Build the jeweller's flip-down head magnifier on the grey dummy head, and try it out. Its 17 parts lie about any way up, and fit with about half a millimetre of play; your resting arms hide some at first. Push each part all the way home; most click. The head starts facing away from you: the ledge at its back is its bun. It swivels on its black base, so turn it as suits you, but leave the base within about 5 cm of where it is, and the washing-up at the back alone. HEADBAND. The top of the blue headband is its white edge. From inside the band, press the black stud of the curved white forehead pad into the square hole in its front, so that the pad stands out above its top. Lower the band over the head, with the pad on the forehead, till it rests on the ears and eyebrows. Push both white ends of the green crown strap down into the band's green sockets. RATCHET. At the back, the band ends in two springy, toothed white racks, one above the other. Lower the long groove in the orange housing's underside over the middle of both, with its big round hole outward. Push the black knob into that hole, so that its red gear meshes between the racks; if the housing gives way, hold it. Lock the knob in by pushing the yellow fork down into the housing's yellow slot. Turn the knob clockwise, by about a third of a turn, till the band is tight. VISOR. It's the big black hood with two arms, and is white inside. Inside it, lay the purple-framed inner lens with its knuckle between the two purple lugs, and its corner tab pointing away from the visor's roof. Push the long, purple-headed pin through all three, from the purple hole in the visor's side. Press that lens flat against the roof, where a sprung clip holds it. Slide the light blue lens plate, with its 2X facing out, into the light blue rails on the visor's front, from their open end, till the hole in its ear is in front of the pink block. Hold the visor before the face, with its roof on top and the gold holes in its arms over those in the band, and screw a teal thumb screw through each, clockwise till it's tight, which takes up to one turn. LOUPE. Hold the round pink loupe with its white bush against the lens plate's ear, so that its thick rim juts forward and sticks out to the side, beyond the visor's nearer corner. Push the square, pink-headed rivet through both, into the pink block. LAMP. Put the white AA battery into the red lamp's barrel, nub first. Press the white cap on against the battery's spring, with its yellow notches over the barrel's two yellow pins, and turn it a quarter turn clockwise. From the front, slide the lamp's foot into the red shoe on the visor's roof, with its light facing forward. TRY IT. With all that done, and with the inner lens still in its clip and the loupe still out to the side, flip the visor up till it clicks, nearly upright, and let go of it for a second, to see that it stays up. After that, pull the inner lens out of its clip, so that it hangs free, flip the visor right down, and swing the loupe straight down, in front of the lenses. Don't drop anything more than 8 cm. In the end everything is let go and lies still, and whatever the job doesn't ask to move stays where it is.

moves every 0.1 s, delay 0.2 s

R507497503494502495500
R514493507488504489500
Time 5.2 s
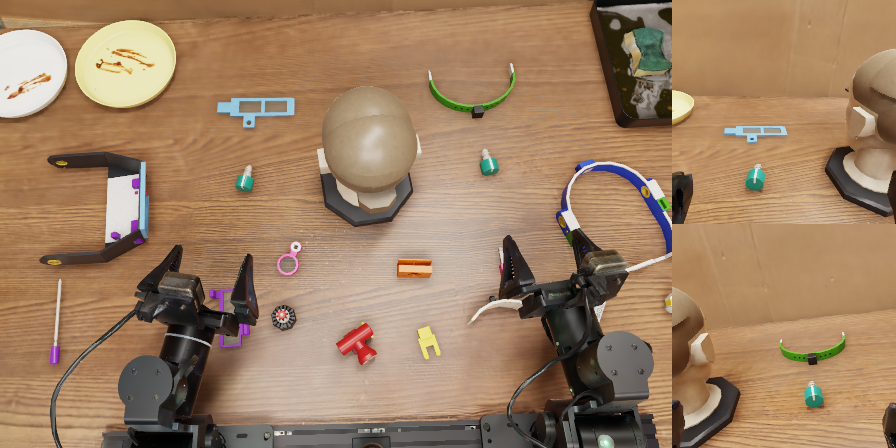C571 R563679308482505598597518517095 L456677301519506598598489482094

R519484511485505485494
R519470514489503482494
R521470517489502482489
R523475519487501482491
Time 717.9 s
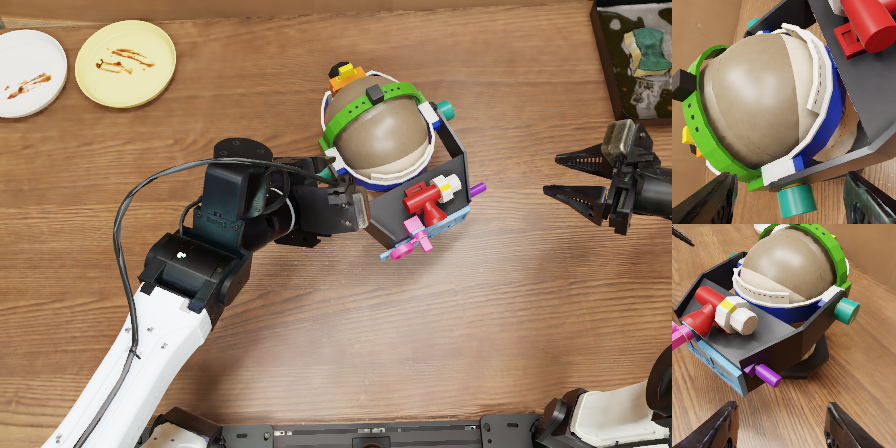C571 R563667324414536536539500592042 L494667322558556559516563424053

L510503480519530495506
L511504479520530495500
L511508477520529496506
L510512476519528496500
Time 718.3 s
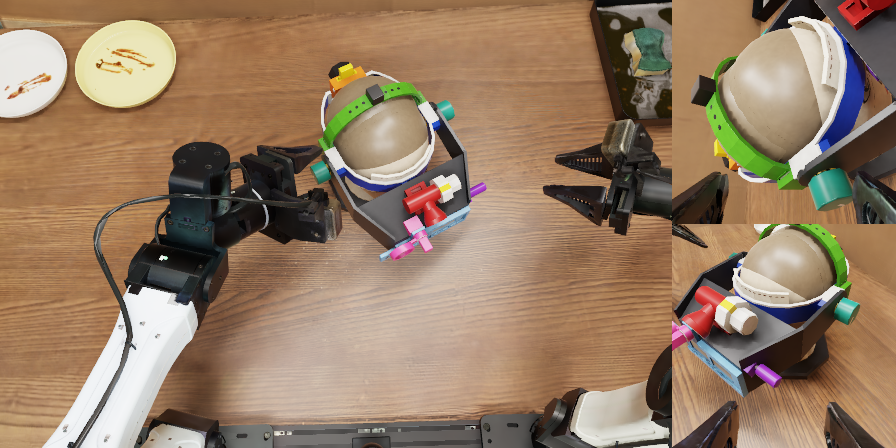C571 R563667324414536536539500592042 L489668326567543560504579439062

L511515474519527497506
L511515473519526498500
L512516470519525499506
L512516469519524500505
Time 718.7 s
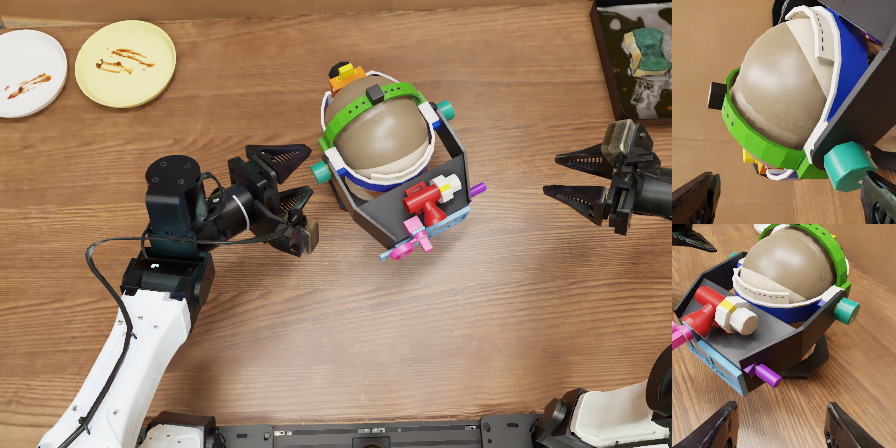C571 R563667324414536536539500592042 L485671327574529560496592461069

L515518467519524500500
L516520466519524501500
L520523464519523501500
L523523462519522502500
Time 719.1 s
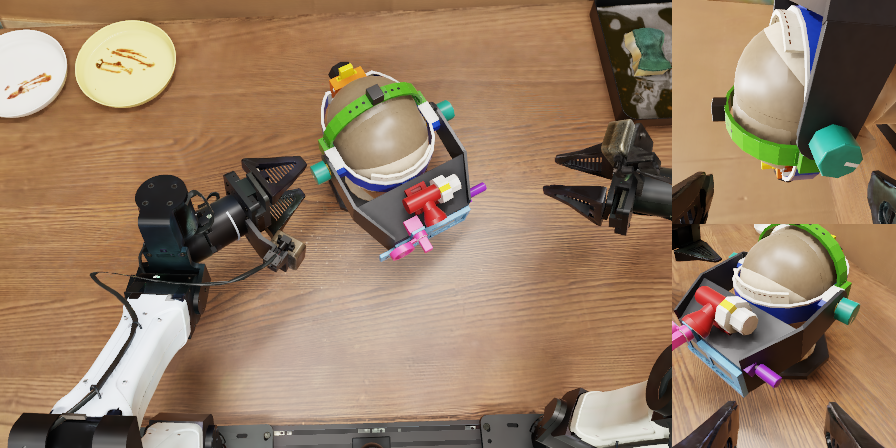C571 R563667324414536536539500592042 L483676326579518558488598486074

L522519465510519501500
L525516466506518500500
L527510469506517499500
L529512468504517498500
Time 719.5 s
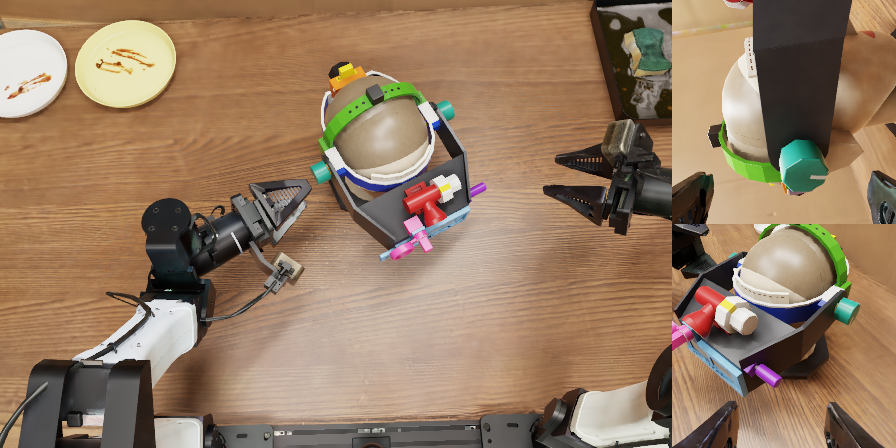C571 R563667324414536536539500592042 L484681323583511555483598507075

L529512468501516498500
L526511470500515499500
L525510471500514499500
L524509473501513499500
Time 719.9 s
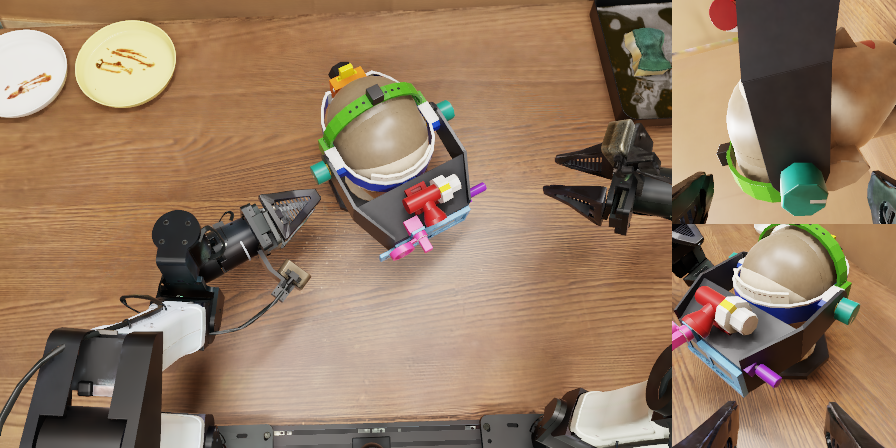C571 R563667324414536536539500592042 L487684321585506553483597516075

L524510473501513499500
L521509474500512499500
L519507475498512499500
L517505475497512500500
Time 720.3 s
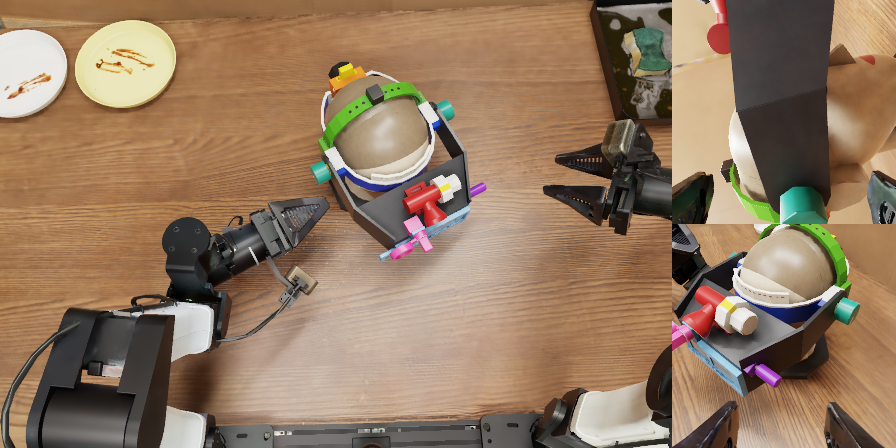C571 R563667324414536536539500592042 L490685320586504551483596521075

L517504476498512499500
L517502476498512499500
L517502476498512499500
L513503479497510499500
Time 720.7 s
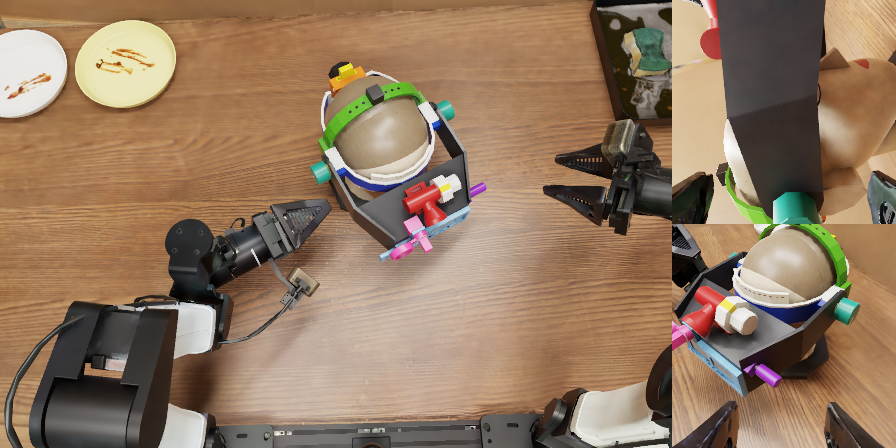C571 R563667324414536536539500592042 L491686319586504551483596521075

L509500484499509499500
L506498489500506499500
L503497493500504499500
L502497496
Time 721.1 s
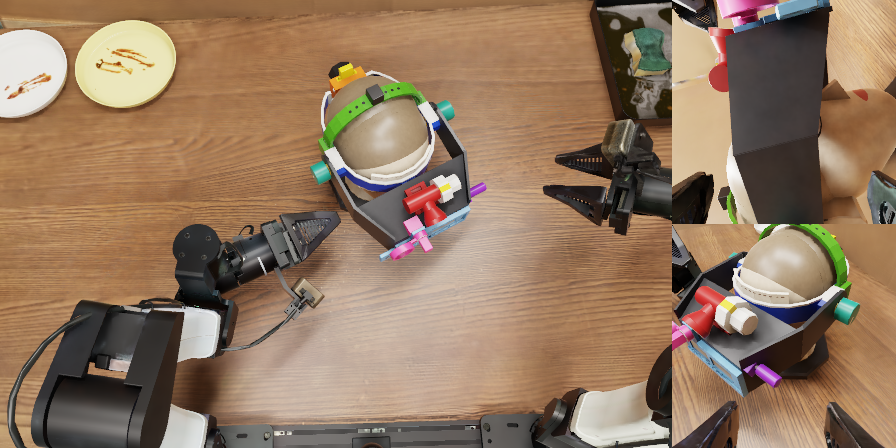C571 R563667324414536536539500592042 L494687315589505545484597520075

L500497499
L500498500
hold
hold
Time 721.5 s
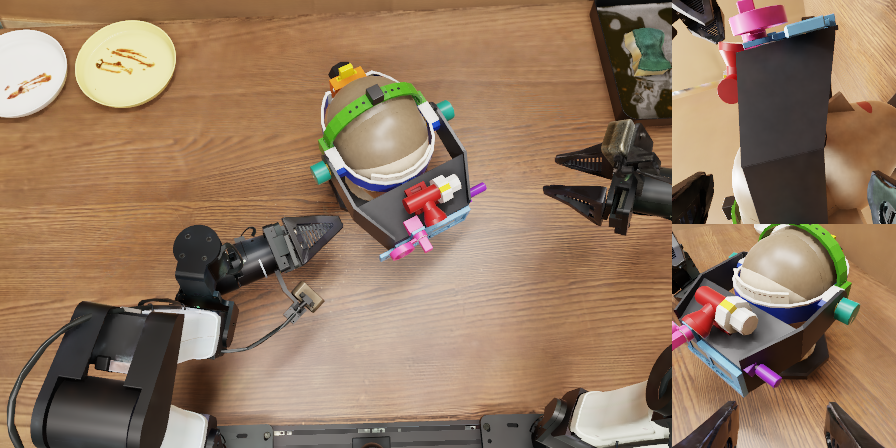C571 R563667324414536536539500592042 L495687314591505542486597520075

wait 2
L507499503
L513500504500500499500
L516500507
L513503511
L510503514499497500500
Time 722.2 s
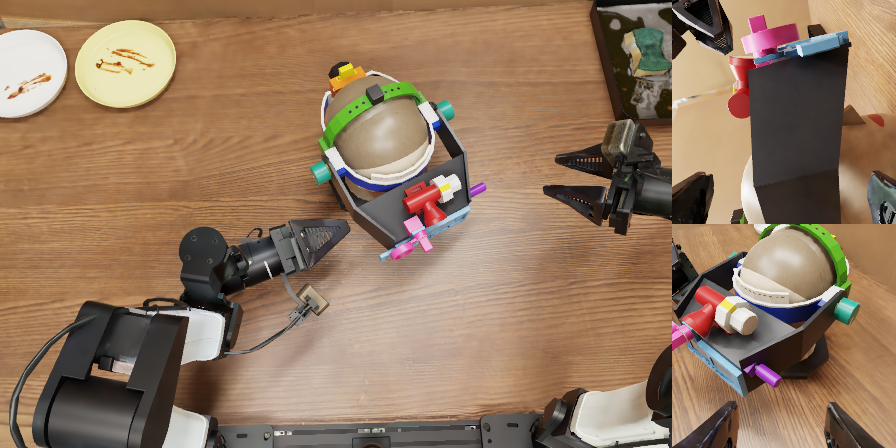C571 R563667324414536536539500592042 L497686312592503539487597522075

L508501516
L508501515
L508501514500498500500
L508501513
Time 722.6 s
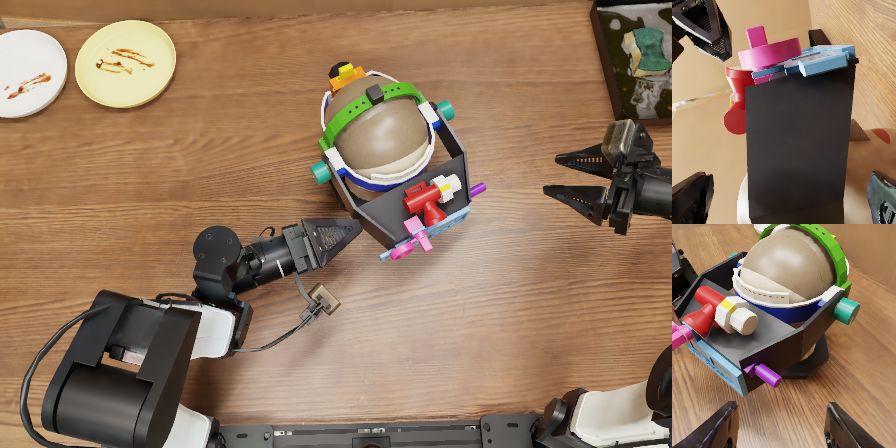C571 R563667324414536536539500592042 L501686313592503538488597521075

L506501513
L504501512
L502501512500497500500
L501502511
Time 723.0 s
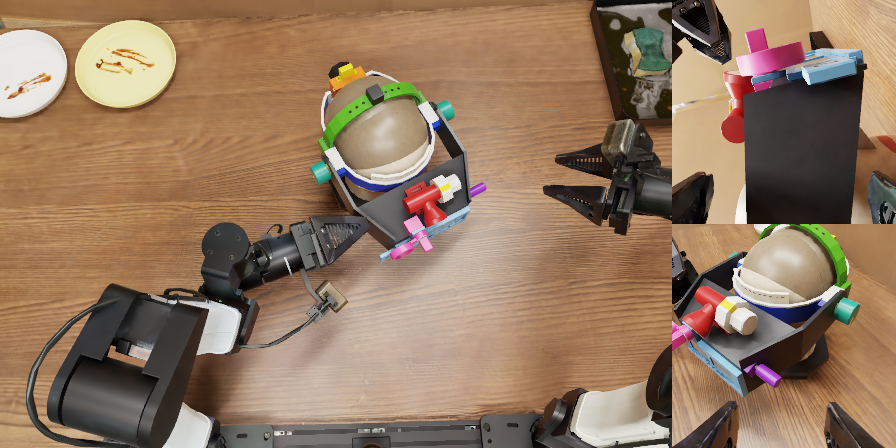C571 R563667324414536536539500592042 L504686313593503537488597521075

L501501511
L501501510
L501501510
L500502508
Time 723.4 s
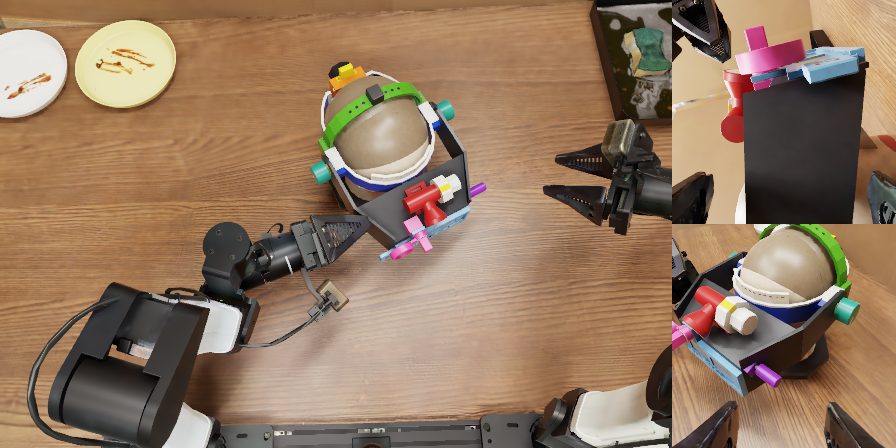C571 R563667324414536536539500592042 L504686314592503538488597521075

L500501505
L500501503
hold
hold
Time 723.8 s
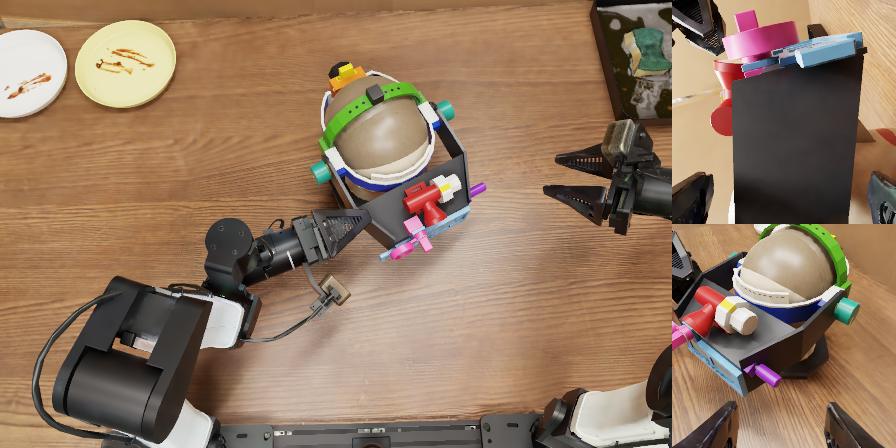C571 R563667324414536536539500592042 L504687316592503540487597521075

hold
hold
L500500500500500500492
L500500500500500500492
L500499500500500500483
